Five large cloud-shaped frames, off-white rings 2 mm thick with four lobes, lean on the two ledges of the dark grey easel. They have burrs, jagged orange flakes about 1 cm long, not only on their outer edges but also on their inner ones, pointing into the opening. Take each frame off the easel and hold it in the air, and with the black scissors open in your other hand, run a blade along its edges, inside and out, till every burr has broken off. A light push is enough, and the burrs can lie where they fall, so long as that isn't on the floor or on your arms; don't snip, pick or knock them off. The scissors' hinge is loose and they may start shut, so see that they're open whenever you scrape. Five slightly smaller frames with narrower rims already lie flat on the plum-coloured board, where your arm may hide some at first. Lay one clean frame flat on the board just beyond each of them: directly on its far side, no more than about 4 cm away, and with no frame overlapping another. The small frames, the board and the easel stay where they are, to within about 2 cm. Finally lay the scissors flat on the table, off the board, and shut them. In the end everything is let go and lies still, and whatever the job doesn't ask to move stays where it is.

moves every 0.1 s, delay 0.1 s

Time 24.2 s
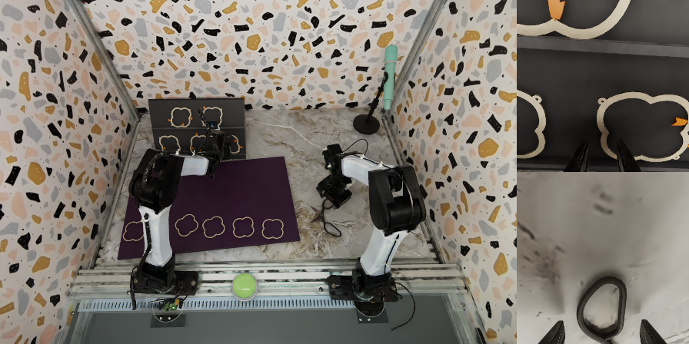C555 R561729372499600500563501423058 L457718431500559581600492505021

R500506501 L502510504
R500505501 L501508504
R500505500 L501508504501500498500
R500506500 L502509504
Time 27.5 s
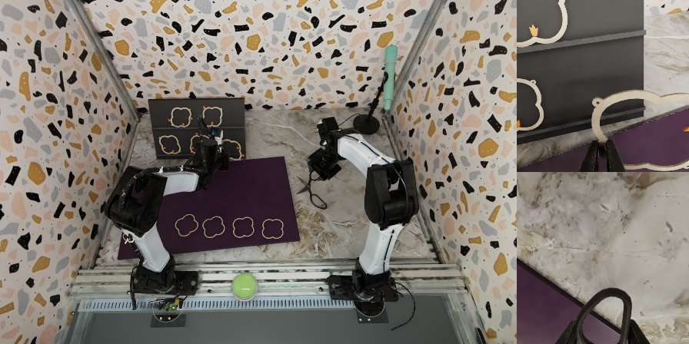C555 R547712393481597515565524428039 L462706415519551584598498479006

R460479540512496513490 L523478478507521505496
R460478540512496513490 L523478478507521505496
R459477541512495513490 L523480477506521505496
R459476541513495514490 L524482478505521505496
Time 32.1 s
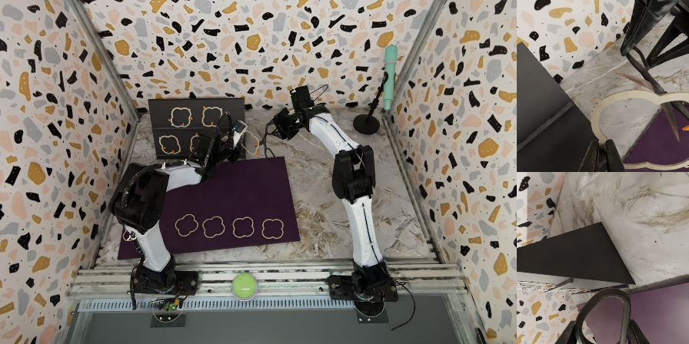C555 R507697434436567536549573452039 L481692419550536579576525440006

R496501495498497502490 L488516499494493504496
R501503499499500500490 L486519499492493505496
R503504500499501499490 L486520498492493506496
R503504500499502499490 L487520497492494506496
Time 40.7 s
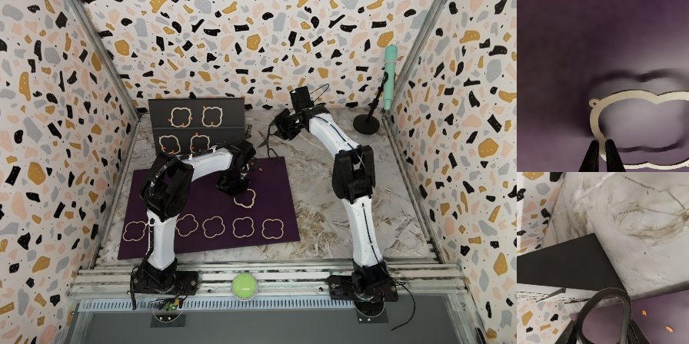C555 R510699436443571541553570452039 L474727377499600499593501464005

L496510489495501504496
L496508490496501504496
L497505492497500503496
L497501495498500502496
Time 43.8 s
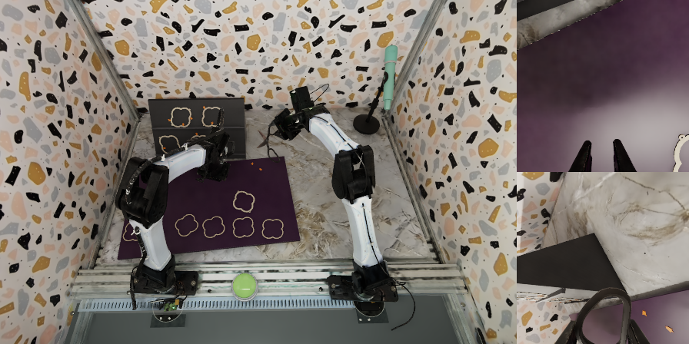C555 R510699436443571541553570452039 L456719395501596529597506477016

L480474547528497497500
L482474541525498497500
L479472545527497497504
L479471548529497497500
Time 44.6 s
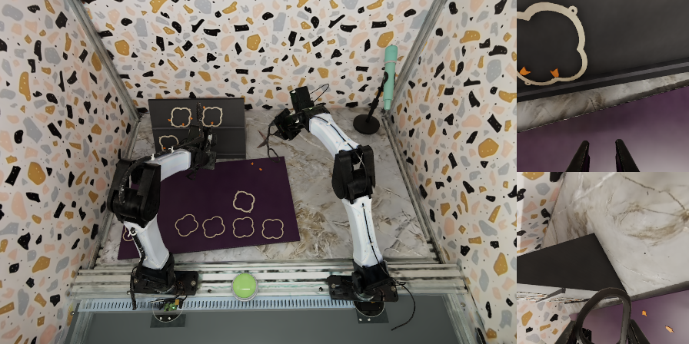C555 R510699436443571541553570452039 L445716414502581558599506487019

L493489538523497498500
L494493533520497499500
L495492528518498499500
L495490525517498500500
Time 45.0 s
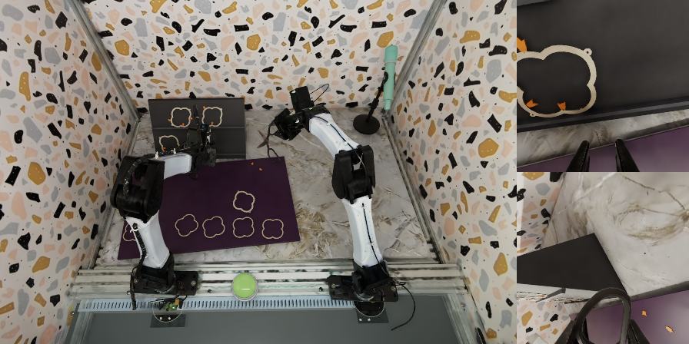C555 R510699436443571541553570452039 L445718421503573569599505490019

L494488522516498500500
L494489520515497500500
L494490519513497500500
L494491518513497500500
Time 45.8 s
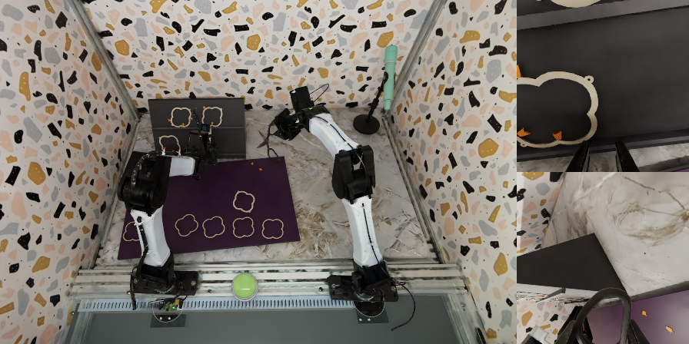C555 R510699436443571541553570452039 L445720428502564577600505492019

L494488508508498500500
L493490506507498500500
L493490506506498500500
L494490506506498500500
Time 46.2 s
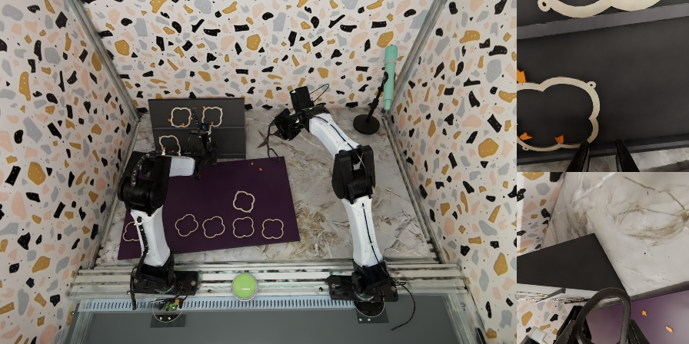C555 R510699436443571541553570452039 L445719428502563578600505493019

L497490506506499500500
L500492504504500500500
L501494502
L501496501
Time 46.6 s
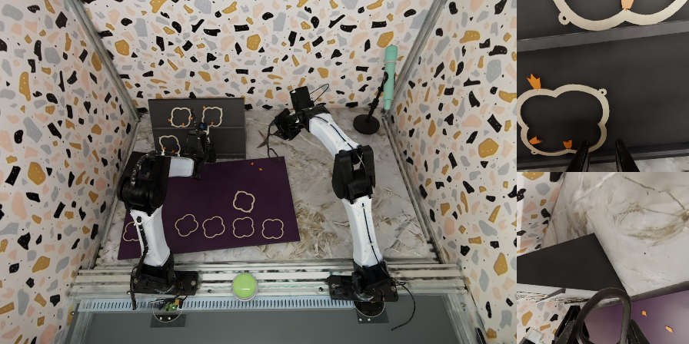C555 R510699436443571541553570452039 L443718429501559580600505495019

L501497501
L501497501
L501497501
L500497501
L501497501
L501497501
L500497501
L500497501
L500497501
L500497501
L501497501
L500498500
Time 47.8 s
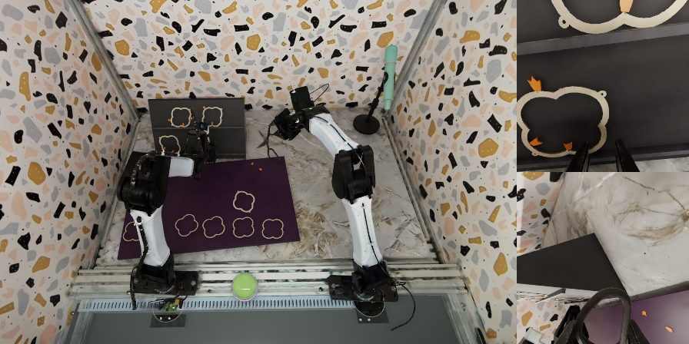C555 R510699436443571541553570452039 L443717430501559581600506495019

L500498500
hold
hold
hold
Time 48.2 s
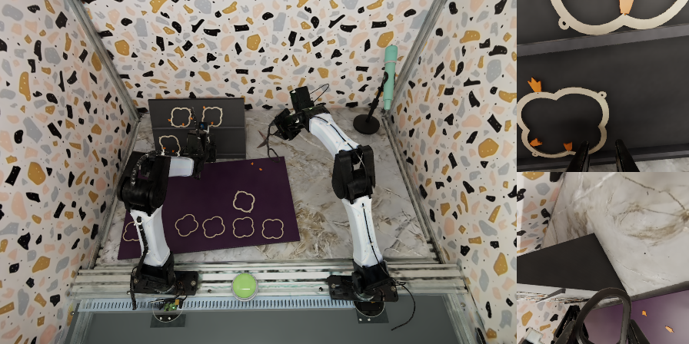C555 R510699436443571541553570452039 L443717430501559581600506495019

L501498500
L500498500
L500503503502500500500
L500507505
L501509506503499500500
L500513506
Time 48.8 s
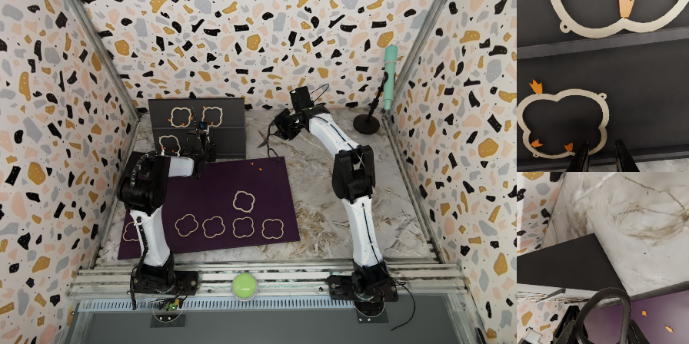C555 R510699436443571541553570452039 L443717430501558581600506495019

L500517506502498501500
L500522505
L500522504
L500520504
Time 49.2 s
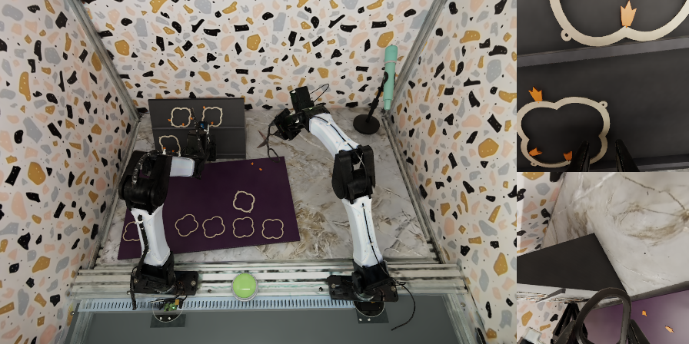C555 R510699436443571541553570452039 L443717432501556583600506495019

L501518505501498501500
L501516504
L501516503
L501514501
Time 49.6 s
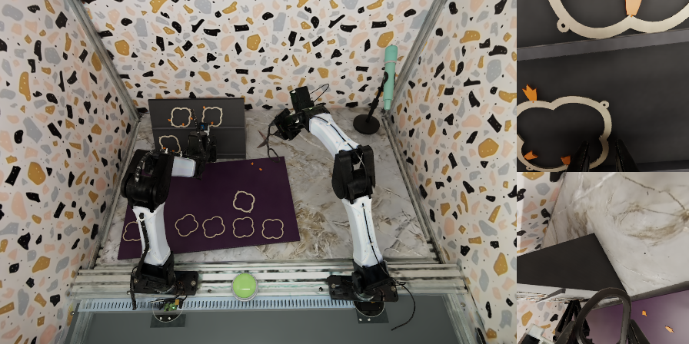C555 R510699436443571541553570452039 L443719433500556583600506496019

L501514501
L502515500
L502515500
L501514499
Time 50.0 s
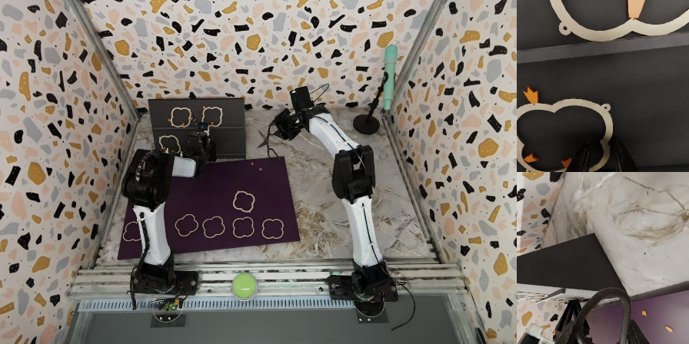C555 R510699436443571541553570452039 L443720433499555584600506497019

L500508499
L500504500
L500504500
L500504500500500500481
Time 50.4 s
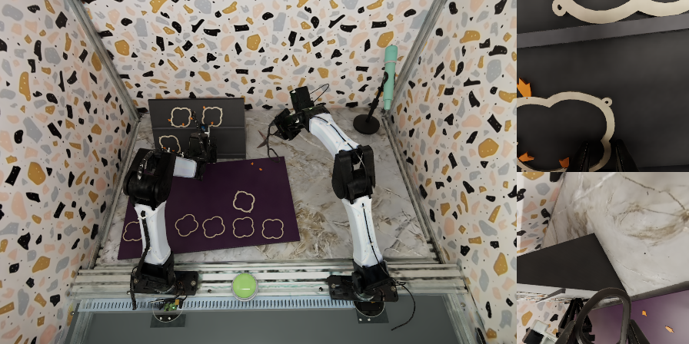C555 R510699436443571541553570452039 L443721433498556583600507497019

L500504500500500500481
L498504499500499500495
L499504499
L499504499
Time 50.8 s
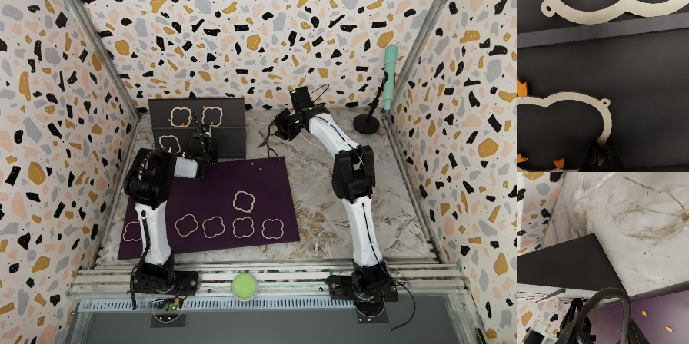C555 R510699436443571541553570452039 L444721433499555583600507497005

L499504499
L499491491
L499478483
L513468471501507501496
L527459462502514501496
L537462463503518501496
L545472467503520501496
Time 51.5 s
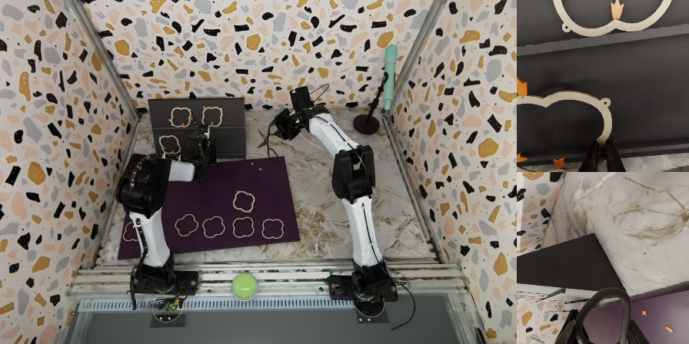C555 R510699436443571541553570452039 L446714427502553585599508493005

L545483468501520502496
L532492475500515502496
L532488476501515501496
L534483475503516501496
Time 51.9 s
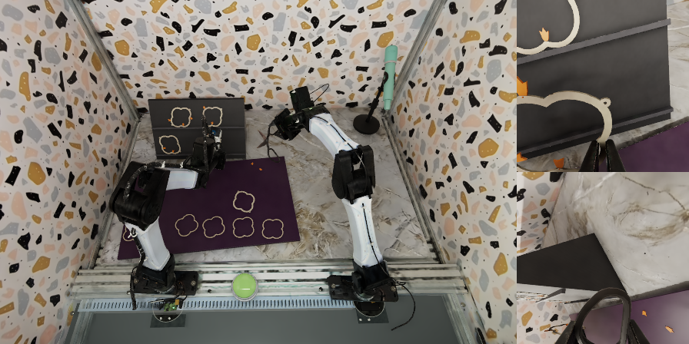C555 R510699436443571541553570452039 L457709419514551585597509478005

L540479471503518501496
L534480476503516500496
L533480476503516500496
L533484473503516501496
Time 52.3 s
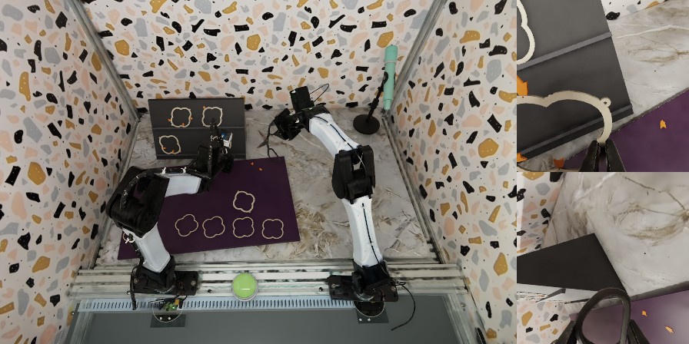C555 R510699436443571541553570452039 L468705414525549584593511465005

L538484469503518501496
L533485473502515501496
L533484474503516500496
L531485475502515501496
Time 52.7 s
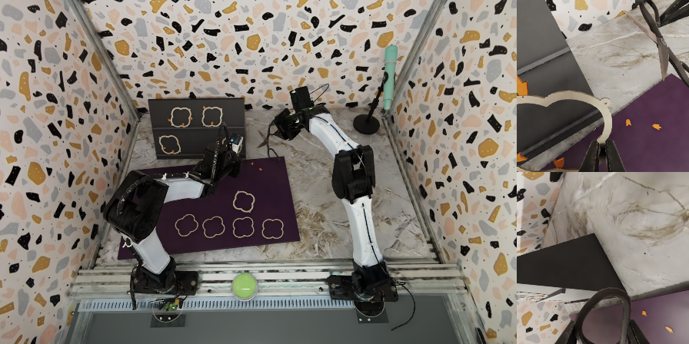C555 R510699436443571541553570452039 L478702408536547581588513454005

L531485474502516501496
L530486475502515501496
L525489483502514501496
L521492490502513501496
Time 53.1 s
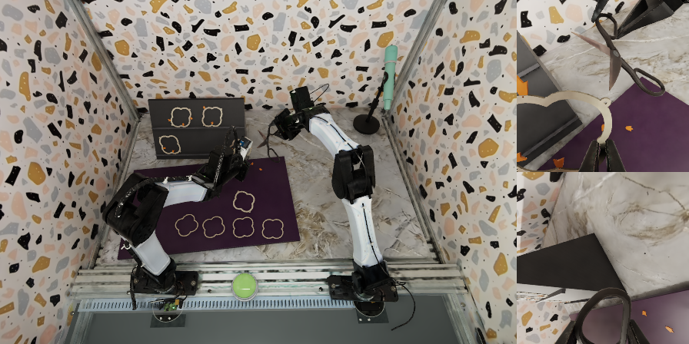C555 R510699436443571541553570452039 L485700403544545578582515445005

L519494495502512500496
L519494498502512500496
L519496499502511500496
L518495498502511500496
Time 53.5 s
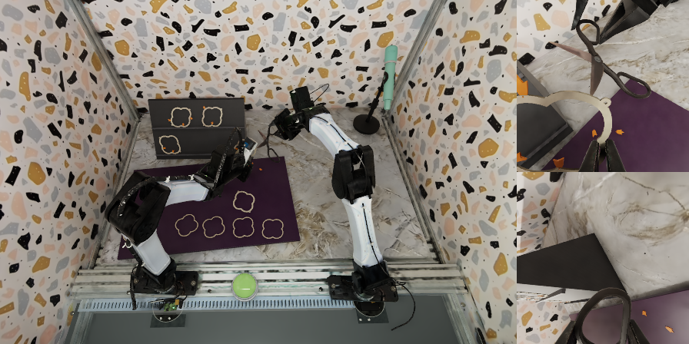C555 R510699436443571541553570452039 L490700403549545574577517438005

L517493498502510499496
L517492499503510499496
L516492499503509499496
L513492498502507499496
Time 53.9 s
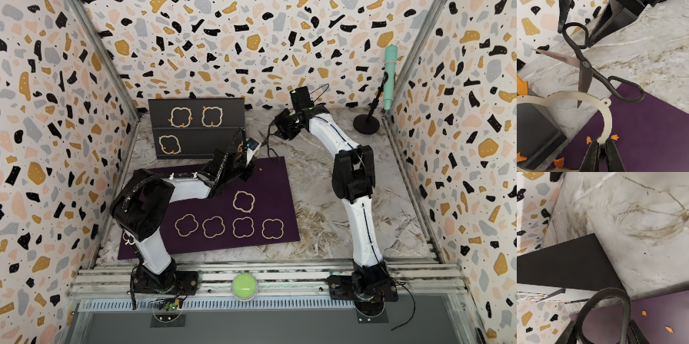C555 R510699436443571541553570452039 L493701403553545572573518434005

L510492496502506498496
L509491496502505498496
L509492495501505498496
L508493495501505499496
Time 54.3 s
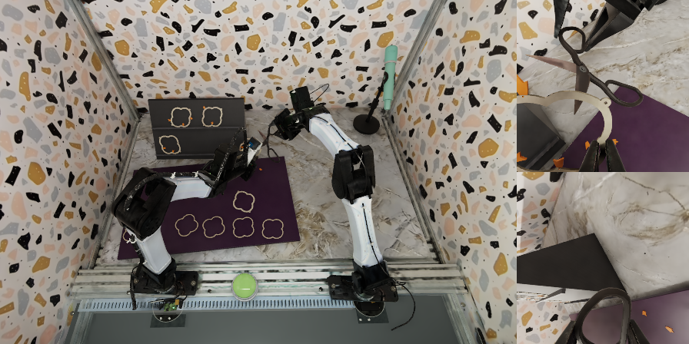C555 R510699436443571541553570452039 L494701404555544571572518433005

L507493496501504499496
L505493497501503499496
L502494498
L500496499
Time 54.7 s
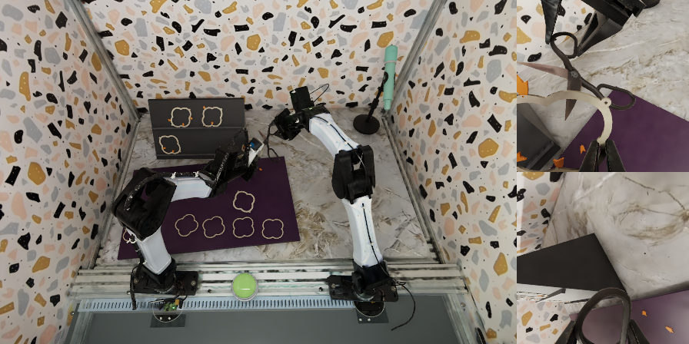C555 R510699436443571541553570452039 L495700403557544569570518431005

L500496500
L499496500
L499496500
L499496500
L499497500
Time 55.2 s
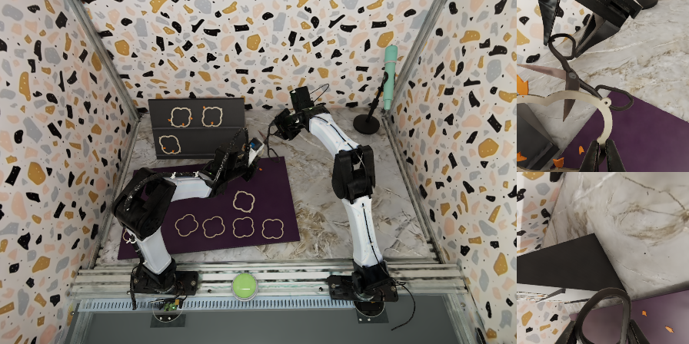C555 R510699436443571541553570452039 L496700403558544569569518430005

hold
hold
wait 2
R498499499497502503490 L501500499499501500496
R496498497494504506490 L503500497499503499496
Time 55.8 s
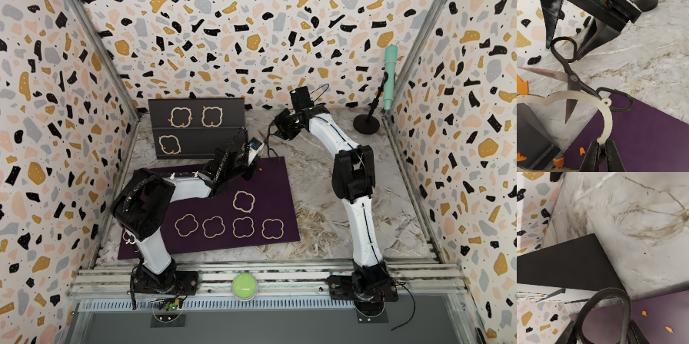C555 R510699436443571541553570452039 L496699403558543569570518430005

R494497496493505508490 L505499496499503499496
R493497495492505509490 L505499496499504498496
R491495493490504511490 L507497496500505498496
R488495489489502513490 L508495495500506497496
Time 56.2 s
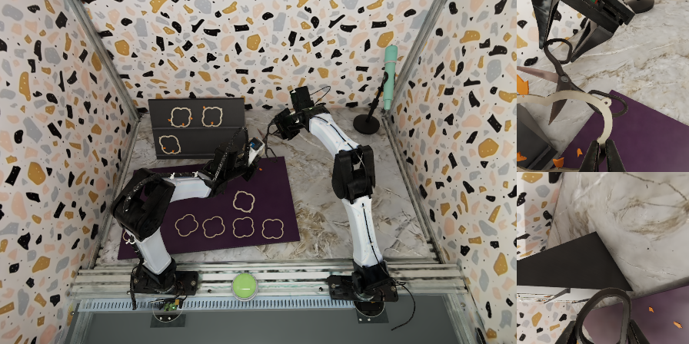C555 R509699436441570540547570446039 L497699402560543567568517429005

R485493485490497513490 L511490495502507495496
R482491483493492513490 L513485495504508494496
R490495488495495508490 L514484495504509493496
R498500495496500503490 L514485494504509493496
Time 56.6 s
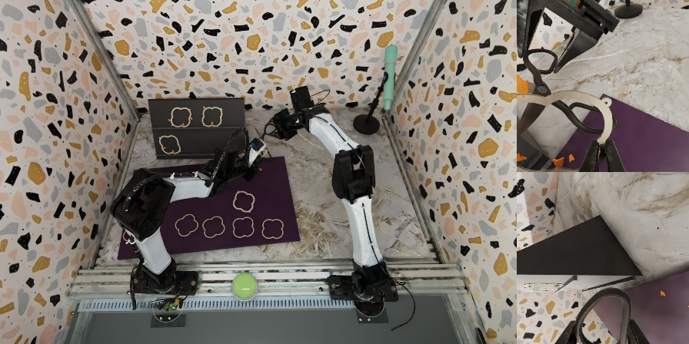C555 R506697433433566535541571443039 L499698400565541564564515425005

R502502498498501500490 L511485496505507494496
R502503499 L511484497505507494496
R501502498500500499490 L511482497506506494496
R500502498501499498490 L509482499506505494496
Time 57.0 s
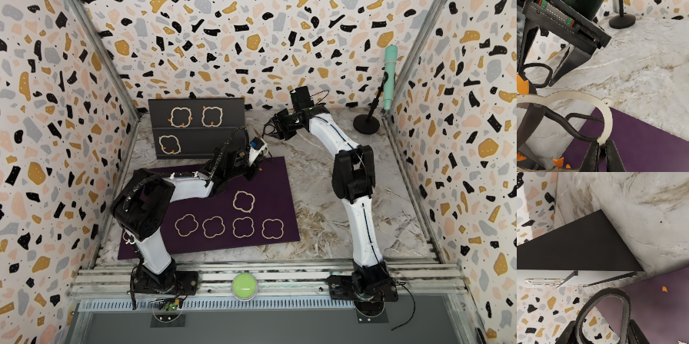C555 R505697433432565533540571442039 L501695400569537562562514423005

R499501497501497499490 L504483503507501495496
R499501496502496499490 L502483506507499496496
R499500496502495500490 L498484509507496497496
R498500495502495500490 L495487511507494498496
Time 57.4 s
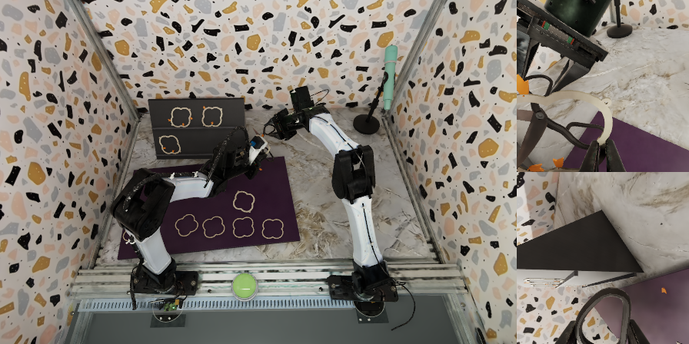C555 R505697433432565534542572444039 L502693400571533562561515422005

R497499494501494501490 L493491511506492499496
R496499493501494501490 L491493512505491500496
R496499494501494501490 L490496511503491501496
R496499494501495501490 L491497510503492501496
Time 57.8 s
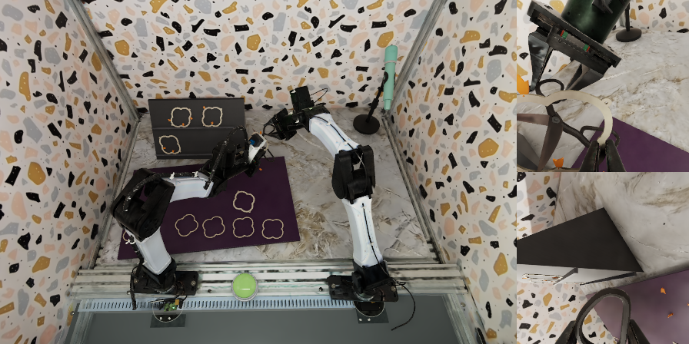C555 R505696433431565533544573447039 L500691403567531567565518426005

R497499494501495501490 L492495509503492500496
R497499494501495501490 L492493509504493500496
R497499494501494501490 L491493510504492500496
R497499494502494501490 L491492510505492500496
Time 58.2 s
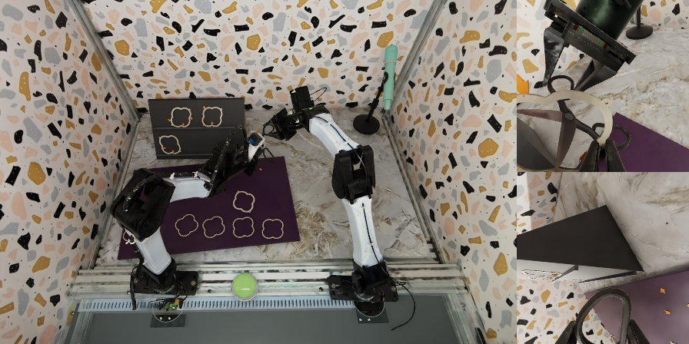C555 R504696432430564532545574450039 L498691404563531571569519430005

R502502498502498498490 L490499509502492501497
R507506503503502494490 L488507507499492503497
R515510510502509490490 L488519501494493507497
R523514515501516487490 L487531496489495509497
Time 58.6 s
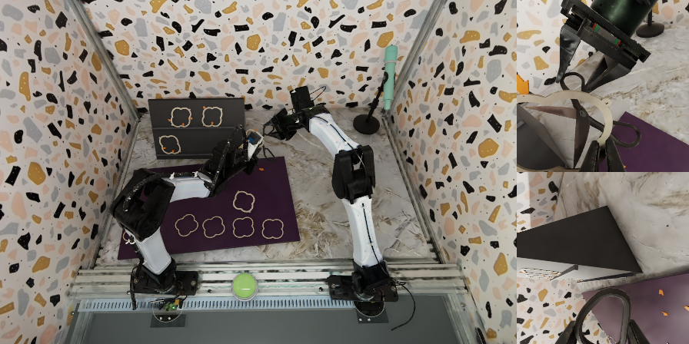C555 R504696433431564532547574452039 L497691406559531575572521434005

R518511511497516492490 L491538488485499510497
R511507505493514498490 L496540481482504509496
R507504502492512502490 L497539479482505509496
R505504501492512503490 L497536478483505508497
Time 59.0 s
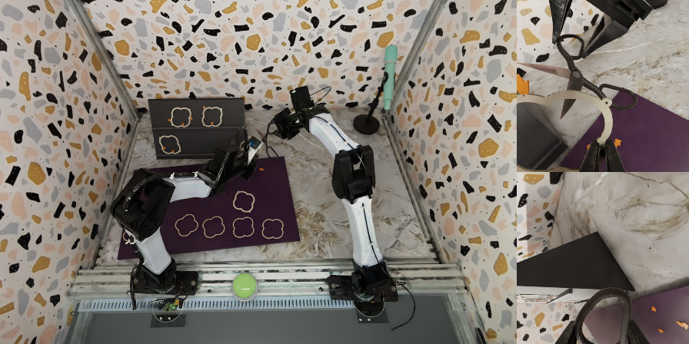C555 R509699436441570541546570445039 L494700403554545571571519433005

R500501497491508505490 L499528480486506505497
R494499492491504508490 L502522482488506503497
R487495486493495510490 L506505491496505499497
R481491481494488512490 L509490500503504495497
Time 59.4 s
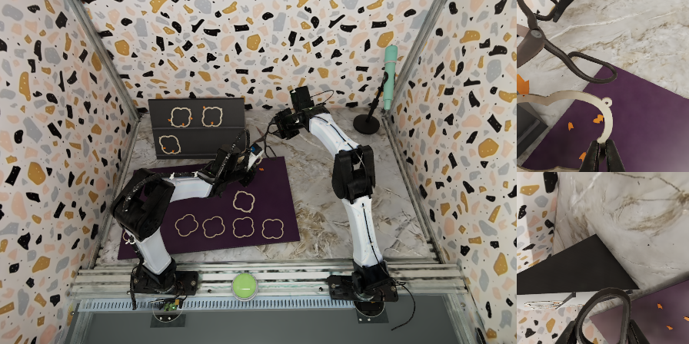C555 R509699436441570541539569438039 L494707398555556562567514427005

R485493484498488509490 L502488508506498497497
R491496489500490504490 L494490514507493500497
R495499493502493501490 L491494514506492502497
R497500494502494500490 L490496512505491503497
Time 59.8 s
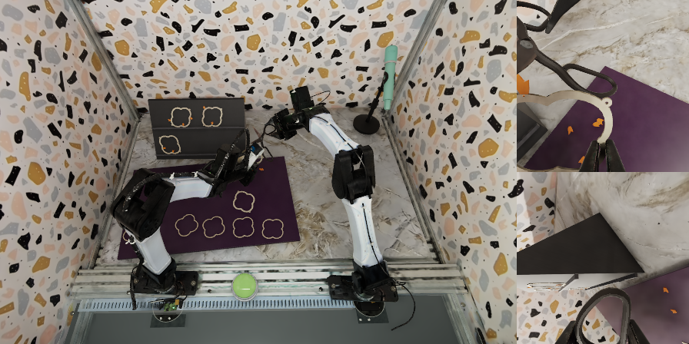C555 R506697434433566535538570440039 L494706399556554563567514427005

R497500494501495500490 L491495511505492502497
R497500494501495500490 L492494511505493502497
R497500494501494501490 L491494511505493501497
R498500494501494501490 L490494512505492501497
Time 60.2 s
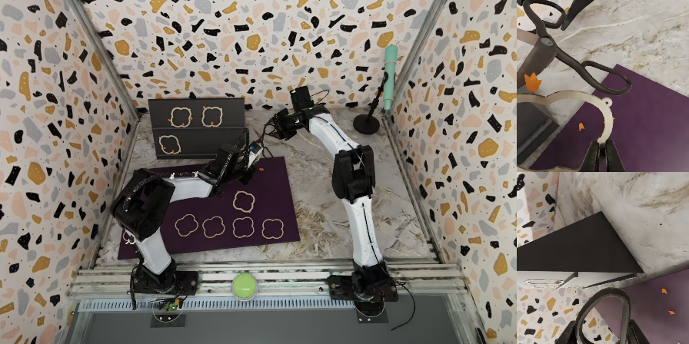C555 R505697433433565534541572443039 L492706401550554568571518432005

R503503499502498497490 L488501508502492504497
R507506503503502494490 L485508505499492506497
R513509507503506491490 L485512501497493507497
R516510509503508490490 L486515499496494507497
